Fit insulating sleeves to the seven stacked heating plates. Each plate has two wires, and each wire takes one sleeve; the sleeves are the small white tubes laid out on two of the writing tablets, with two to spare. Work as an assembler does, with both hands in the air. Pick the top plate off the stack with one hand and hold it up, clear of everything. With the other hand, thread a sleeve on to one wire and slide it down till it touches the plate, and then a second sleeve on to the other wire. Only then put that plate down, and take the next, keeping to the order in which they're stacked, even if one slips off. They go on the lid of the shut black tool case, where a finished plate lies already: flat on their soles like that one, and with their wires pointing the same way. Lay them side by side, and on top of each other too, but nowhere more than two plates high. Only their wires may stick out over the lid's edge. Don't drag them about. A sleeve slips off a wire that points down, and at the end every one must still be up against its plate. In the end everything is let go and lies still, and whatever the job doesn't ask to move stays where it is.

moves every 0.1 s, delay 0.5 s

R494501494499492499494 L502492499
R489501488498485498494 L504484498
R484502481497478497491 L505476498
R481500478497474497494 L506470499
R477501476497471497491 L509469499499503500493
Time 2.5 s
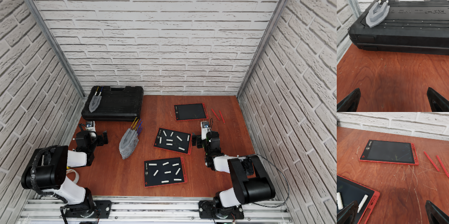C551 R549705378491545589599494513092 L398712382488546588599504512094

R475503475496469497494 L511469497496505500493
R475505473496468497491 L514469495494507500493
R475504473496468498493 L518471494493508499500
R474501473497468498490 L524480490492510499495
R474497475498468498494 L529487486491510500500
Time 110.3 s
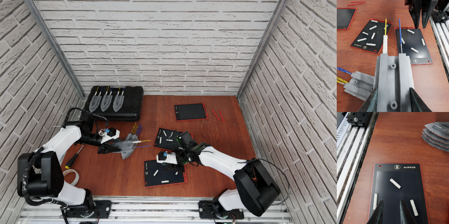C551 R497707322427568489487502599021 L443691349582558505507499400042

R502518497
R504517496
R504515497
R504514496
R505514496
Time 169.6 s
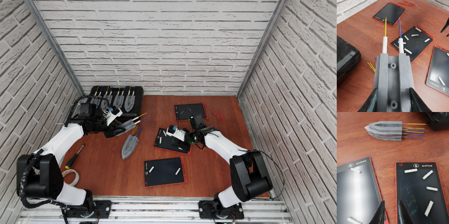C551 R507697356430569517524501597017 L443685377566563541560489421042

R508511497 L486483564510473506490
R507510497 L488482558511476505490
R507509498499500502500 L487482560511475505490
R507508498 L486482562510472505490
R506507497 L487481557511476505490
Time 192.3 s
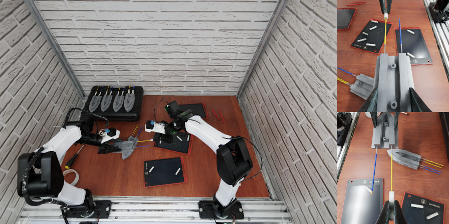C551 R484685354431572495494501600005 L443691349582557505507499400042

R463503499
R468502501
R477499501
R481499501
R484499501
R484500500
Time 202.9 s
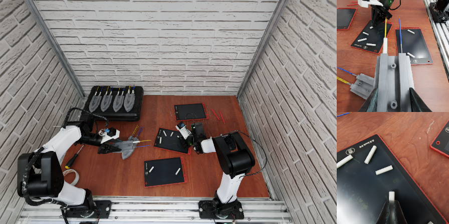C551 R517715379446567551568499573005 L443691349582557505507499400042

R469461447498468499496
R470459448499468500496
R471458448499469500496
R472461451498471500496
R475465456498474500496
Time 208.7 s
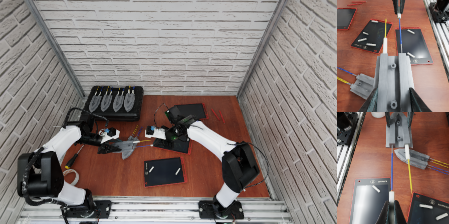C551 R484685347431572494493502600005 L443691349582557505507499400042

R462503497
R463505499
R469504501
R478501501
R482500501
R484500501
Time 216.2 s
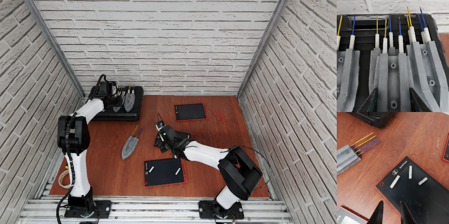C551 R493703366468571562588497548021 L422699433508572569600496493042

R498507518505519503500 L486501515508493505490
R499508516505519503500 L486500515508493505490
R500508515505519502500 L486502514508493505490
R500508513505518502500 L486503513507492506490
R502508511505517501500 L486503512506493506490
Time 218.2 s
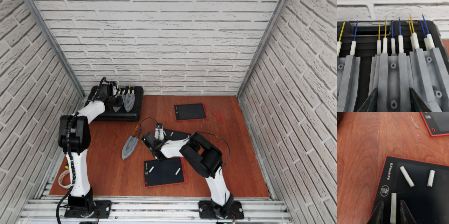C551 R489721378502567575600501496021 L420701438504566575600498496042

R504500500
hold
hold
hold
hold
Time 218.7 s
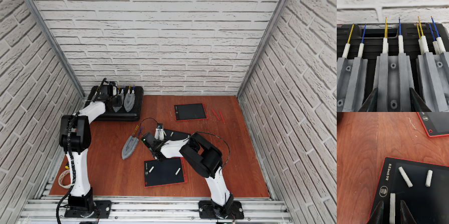C551 R489721378504566575600500494021 L419702438500566575600501499042

hold
L500500499500500500514
L500499499
L500499499500500500516
hold
L501499499
L501499499
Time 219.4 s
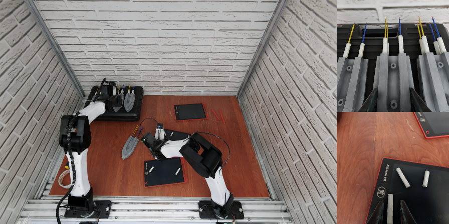C551 R490720378505565576600499494021 L418702438500566575600501500048

L502499499
L502499499
L501492499
L501485499
L501469498
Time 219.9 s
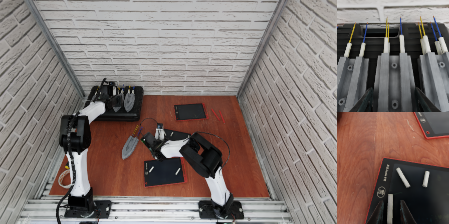C551 R490720378505565576600499494021 L418702438499566575600501500057

L502453496
L506447485501503500500
L510444474503504500500
L512447466504505500500
L517462461504506499500
L521477460503507499500
L521487459502508500500
L516485476504506500500
L516480479507506499500
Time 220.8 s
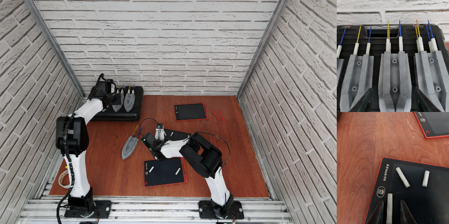C551 R490721378506565576600498494021 L419690430500568574600501499057

L516479477508506499500
L519483467507507499500
L521485466508507499500
L521488468509507499500
L519493469508507499500
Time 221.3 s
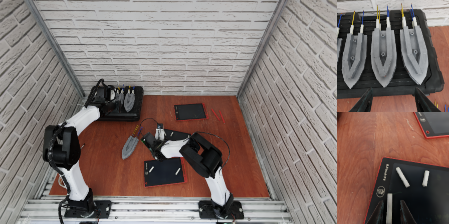C551 R490721378506565576600498494021 L424691414504571571600501494057

L518498472508507499500
L517501474508506499500
L517503475508506498500
L513495488508505498500
L512494489509504498500
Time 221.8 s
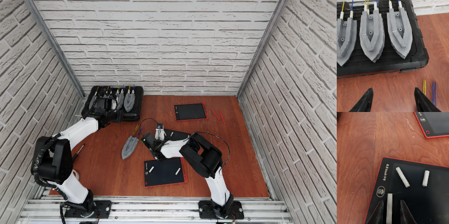C551 R490721378506565576600498494021 L430695396509571570599501486057

L514496487509504498500
L517504477508506498500
L513498486507504498500
L512497488508503498500
L513497487509503497500
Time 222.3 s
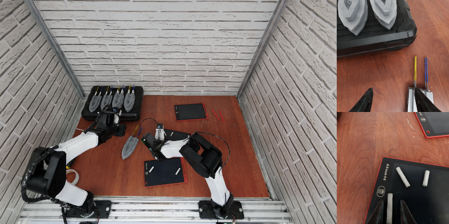C551 R490721378505565575600499494021 L434702385513571569598501481057

L514503481508504498500
L511500487507503498500
L510496494508501497500
L509492497508501497500
L509493496508501497500
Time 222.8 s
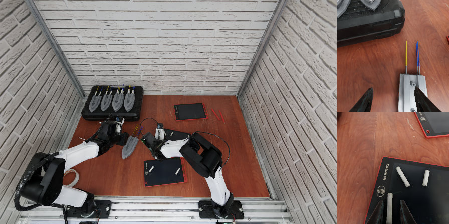C551 R490721378505565575600499494021 L438709374518570569597501474057

L508493497507501497500
L507492499507500497500
L507491501507500498500
L506490502507500498500
L506490502506500498500
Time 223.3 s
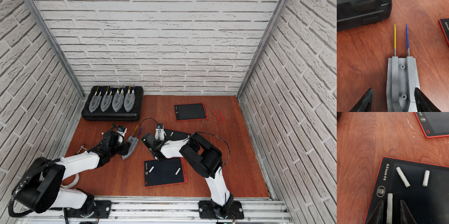C551 R490721378505565575600499494021 L441715365521570568595501470057

L505490502506500497500
L506490502506500497500
L505490504506500498500
L505488506505500498500
L504487507505499498500
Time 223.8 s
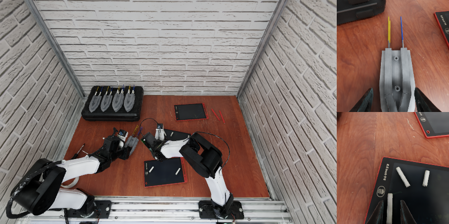C551 R490721378505565575600499494021 L442718362522570568595501468057

L504487507505499498500
L504487507505499498500
L503487507505500498500
L503488507505500498500
L503491506504500498500
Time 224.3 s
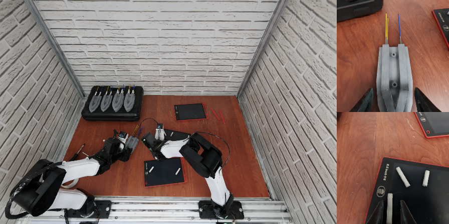C551 R490721378505565575600499494021 L443718360523569569595501468057

L502495504
L501497503
L501498502
hold
hold
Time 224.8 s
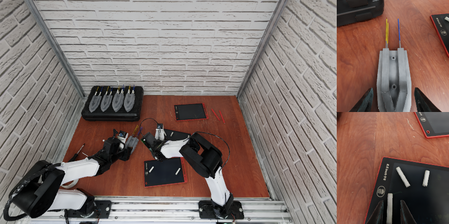C551 R490721378505565575600499494021 L444716362523566571595501468057

R499502499 L502502505
R498504499500501500500 L503505510
R498504499 L503505509
R498506498 L503508508
R497507498 L503508506500500500500
R497507498 L503510506
R497506498 L502510505
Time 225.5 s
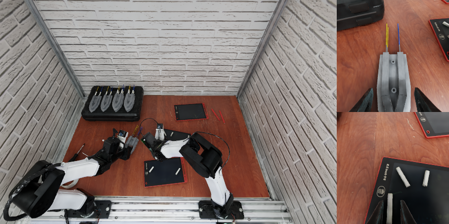C551 R490721378505565575600499494021 L444716363524565572595501468057

R497506499 L501508504
R498506499 L501509503
R498507499 L500510502
R498506499 L499509500
R499505499 L498507499
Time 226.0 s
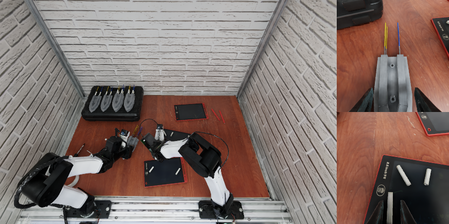C551 R490722377506566575600498494021 L445719365524566572595501468057

R499504499 L498506498
R499503499 L497507497
R500503499 L498508496
R500503499 L498508496
R500503499 L498508496
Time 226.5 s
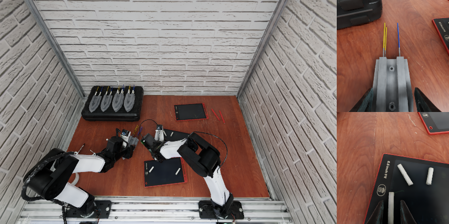C551 R489723377505566575600499494021 L446720367524564573595500468057

R500502499 L497507496
L498505496
L499504497
hold
hold
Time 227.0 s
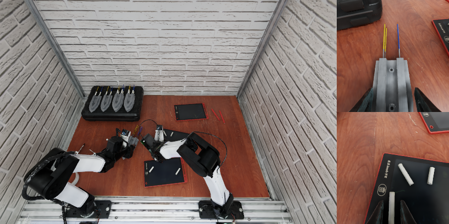C551 R489724377505566575600499494021 L446720367524564573595500468057

hold
hold
R501502500500501500492 L499500500500499500488
R501503500500501500492 L500500500500499500488
R501503500500500500482 L500499500500500500460
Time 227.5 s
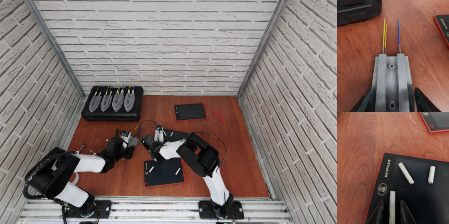C551 R489724377506565576600499493021 L446722366524565572595500468057

R501503499499500499486 L499500500500500500460
R501503499499500499495 L500500500500500500460
R501503499 L501500500500500500460
R501503499 L501500500500500500460
R501494499498496499496 L500489500
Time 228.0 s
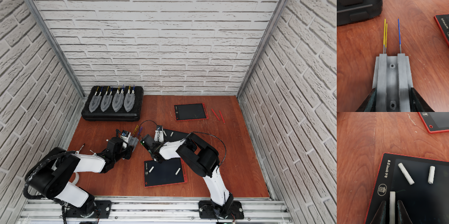C551 R489724377506565576600500493005 L445722366523565572595501469042

R501485499498493499496 L500479500
R500478498498485499496 L500473499500507500490
R499471498498478499496 L501467501502514498490
R496464499499473501496 L505465502503521497490
R492458503501471503496 L507466499504526497490
R489456501501469505496 L512467495504530497490
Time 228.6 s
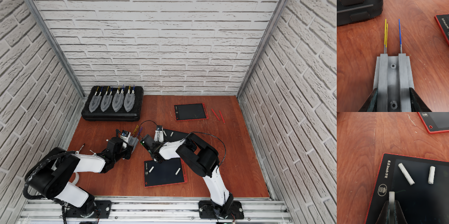C551 R489724377506564576600498494005 L445721365523566571595501469042

R488457498502467505496 L513466492504532497490
R489459495502467504496 L513466491505533496490
R490460493502466504496 L513465489506534496490
R490461491502466504496 L513465486506534495490
R492462488502466503496 L513465484506534495490
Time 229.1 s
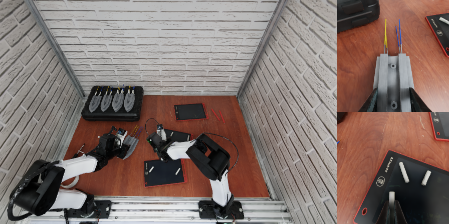C551 R492717374487570570597495523005 L442714363537567564587499451042

R494465484501466503496 L512465482506534494490
R495467481501465502496 L511465480506535494490
R497468479500465502496 L511467478505535494490
R498468478500465502496 L510470476504535494490
R496465478501465503496 L510473474502534493490
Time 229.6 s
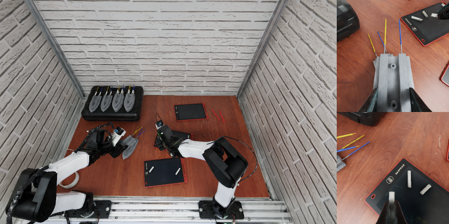C551 R492709372466570562586496551005 L441708360555566551570497429042

R495460479502464505496 L508473472502534492490
R494457479503464506496 L508471471501533491490
R496457478502464506496 L508470470501532491490
R496458476502465506496 L509474473501524491490
R496459474501465506496 L509478478500516490490
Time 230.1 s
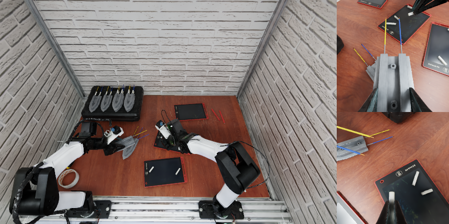C551 R494704366449575543563498578005 L441700357570564531541499409042

R496463472501465505496 L509482482499509490490
R495467471499465504496 L508482488498505491490
R496477475498473504496 L508482493499503491490
R493483478497479504496 L507482495499501491490
R492485480497484505496 L507483496499501492490
